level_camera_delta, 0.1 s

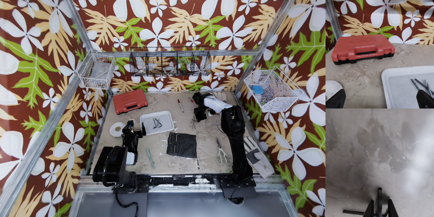R 260 877 557, 1 100 -4, 16 -4 -99, 16. L -196 767 454, -6 18 98, 100 -3 7, 94. Camera 892, -1 79 61, 100 2 0

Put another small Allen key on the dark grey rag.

R501504500500500500501 L500500500500500500500
